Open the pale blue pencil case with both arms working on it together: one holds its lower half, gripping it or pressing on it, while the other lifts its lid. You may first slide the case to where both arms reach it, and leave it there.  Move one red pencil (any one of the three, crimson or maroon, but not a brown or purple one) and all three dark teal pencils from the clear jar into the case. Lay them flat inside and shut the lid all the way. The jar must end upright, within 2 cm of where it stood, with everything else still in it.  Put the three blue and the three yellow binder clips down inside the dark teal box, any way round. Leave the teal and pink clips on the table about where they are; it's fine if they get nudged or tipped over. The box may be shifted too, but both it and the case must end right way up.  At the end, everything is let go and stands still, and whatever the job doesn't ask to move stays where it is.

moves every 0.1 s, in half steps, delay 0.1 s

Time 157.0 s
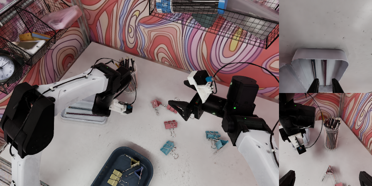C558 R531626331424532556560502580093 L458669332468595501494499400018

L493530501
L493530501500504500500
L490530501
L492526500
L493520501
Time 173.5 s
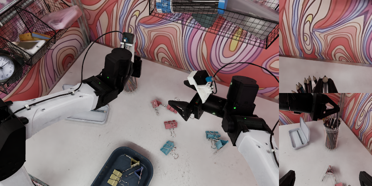C558 R531626331424532556560502580094 L494623371527530591596498472006

L497564508495498507495
L497566508495498507496
L497564508495498507496
L497562508494498508495
L497556508494498508496
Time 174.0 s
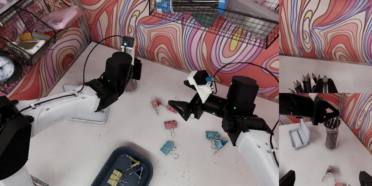C558 R531626331424532556560502580094 L494626371527530592596498472006

L495550507494498508496
L495548507495498507496
L495548507494498508496
L497548506494498508496
L496544504493498507495
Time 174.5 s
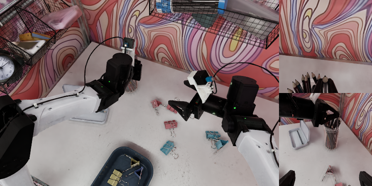C558 R531626331424532556560502580094 L495628372527530591596499472006

L496528501496498504496
L497510503
hold
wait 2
L500498500500500500514
L500498500500500500511
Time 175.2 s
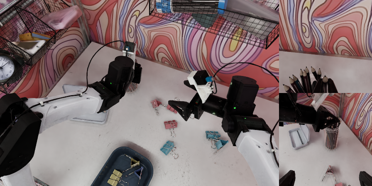C558 R531626331424532556560502580094 L494633372526533591596500472007

L500496500500500500508
hold
hold
hold
hold
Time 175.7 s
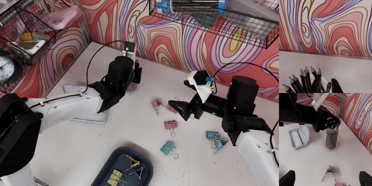C558 R531626331424532556560502580094 L494633372526533591596500472017

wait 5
L499484496501500499493
L498470491501500499493
L491470463
L482466435
L481466434
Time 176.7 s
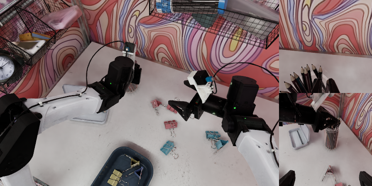C558 R531626331424532556560502580094 L493634370525535590596501473009

L484470426
L487480420
L487490429
L477458424508494488500
L466430420515488478500
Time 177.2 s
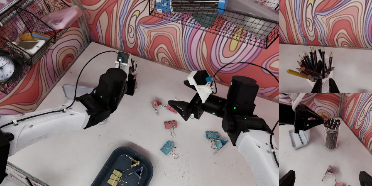C558 R531626331424532556560502580094 L488631357525535590596503472009

L457436423521482467500
L458450438525478459500
L470504476523478457500
L482544500519480461500
L492556512519484464500
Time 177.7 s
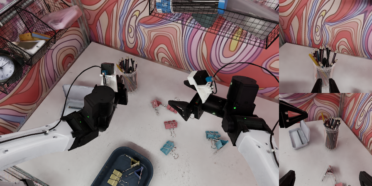C558 R531626331424532556560502580094 L481626346520522596598490482009

L498534510514490471500
L499514511516492472500
L502500514515494475500
L503512516511496479500
L502522514508496485500
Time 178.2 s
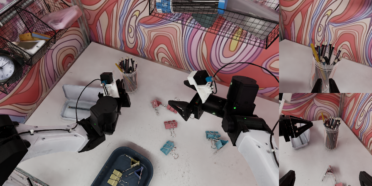C558 R531626331424532556560502580094 L482636349516514598597480487009

L499514514506496486500
L499504514508498488500
L501496516506500489500
L503490519505500490500
L506490519503502492500
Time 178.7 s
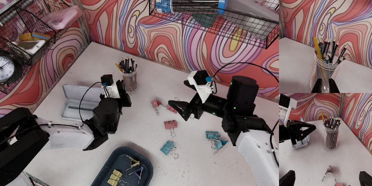C558 R531626331424532556560502580094 L481640352514511598597477489009

L509496516502502493500
L509502510
L510506505
L508504500
L507504499
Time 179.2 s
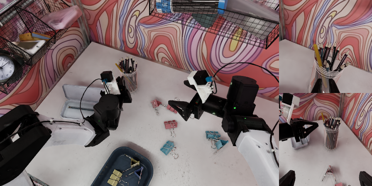C558 R531626331424532556560502580094 L481638355513510599596476490009

L507504499
L507504499
L507504499
L504502499
hold
hold
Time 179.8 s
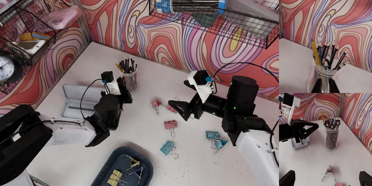C558 R531626331424532556560502580094 L482639355515510598596475488009

hold
hold
hold
hold
L501500507500498500505
L502500517500498500505
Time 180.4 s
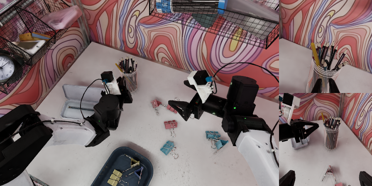C558 R531626331424532556560502580094 L482639355515510598596474488010

L503500524
L503498527500496500500
L503500524499496499500
L506502522
L502506514
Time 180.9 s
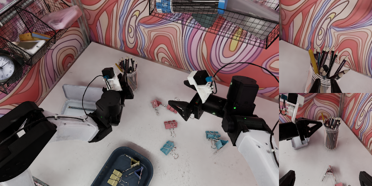C558 R531626331424532556560502580094 L483638359514508599595472489014

L499508514
L501510513497498503500
L502508514
L502508514
L502506514497498503500
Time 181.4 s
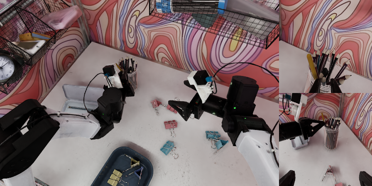C558 R531626331424532556560502580094 L483638362513508599595472490014

L502506514
L501508510496498504500
L500510506496498504500
L500510503496498504500
L500508503
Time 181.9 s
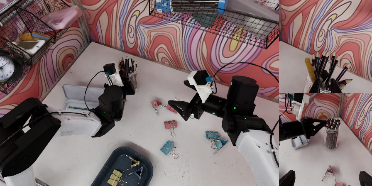C558 R531626331424532556560502580094 L484637363512508599595472491014

L500508503
L500508503
L499508501
L499506501
L499504501
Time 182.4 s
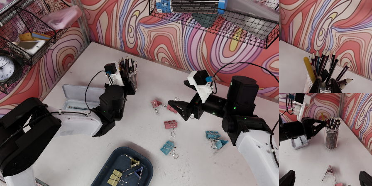C558 R531626331424532556560502580094 L484638363512509599596472491014

hold
hold
hold
hold
L497498500500500500487
L500498500500500500487
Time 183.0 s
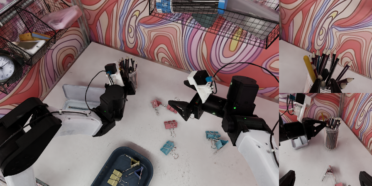C558 R531626331424532556560502580094 L484639364512510599596473491009

hold
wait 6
L494474500
L489452499
L479418495503504500496
L472386490506510500496
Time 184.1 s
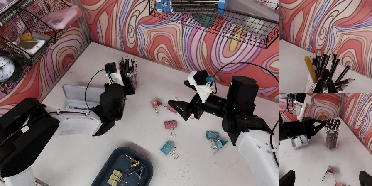C558 R531626331424532556560502580094 L483637364511511599596474492005

L471372483511526501496
L471380477514540506496
L477402472513550515496
L485420468512556519496
L495422464512562522496
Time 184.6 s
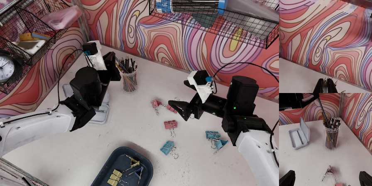C558 R531626331424532556560502580094 L474612363524502597594473478005

L499420460513564520496
L499418457513566520496
L504408456516566518496
L504402456516560515496
L504400453515556513496
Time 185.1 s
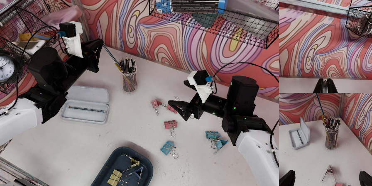C558 R531626331424532556560502580094 L468595361552499585584483448005

L508422452508542517496
L508440455500528524496
L510472461491514535496
L509496471485506543496
L508520476482502551496
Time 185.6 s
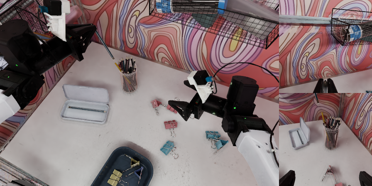C558 R531626331424532556560502580094 L467580357565504575576493435005

L505538482480500556496
L511556485480502558496
L510574491476502560496
L509586492477504561496
L506584489479508560496
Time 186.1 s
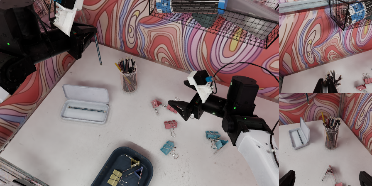C558 R531626331424532556560502580094 L468583356560531574575509435005

L505584485481510560496
L505580482483512559496
L505584479484516557496
L504588478484518557496
L501592477486520556496
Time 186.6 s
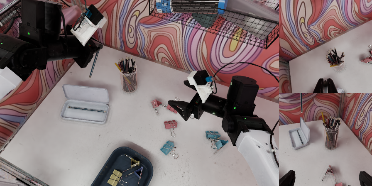C558 R531626331424532556560502580094 L469598354549559565565525428005

L501594475485522554496
L499594472486524553496
L496592471486524553496
L494592470488526549496
L492596467488526546496
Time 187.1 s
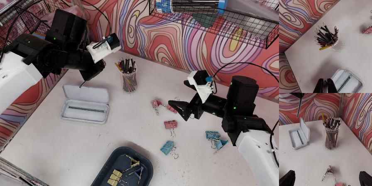C558 R531626331424532556560502580094 L469615350533579552547534418005

L492582470488522538496
L489588467487522536496
L489592467485524538496
L490584468487522533496
L489588467486524535496
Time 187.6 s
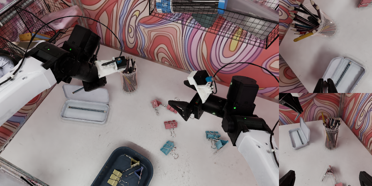C558 R531626331424532556560502580094 L467629346521588543528536411005

L485588462486524535496
L485584462486524532496
L482588459484524530496
L482584459484524530496
L481580461486524529496
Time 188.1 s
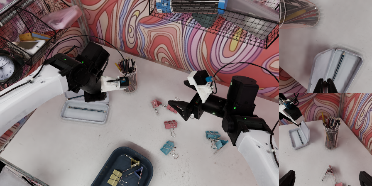C558 R531626331424532556560502580094 L464644340508594533511532406005

L490560471489520521496
L491550475492518518496
L493546477492516515496
L491548475492516515496
L493546474492514515496
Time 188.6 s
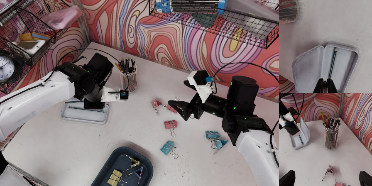C558 R531626331424532556560502580094 L461653336500596528499528404005

L493540477492512512496
L497536479492512512496
L495534480491512511496
L495536477491510511496
L494536476491510511496
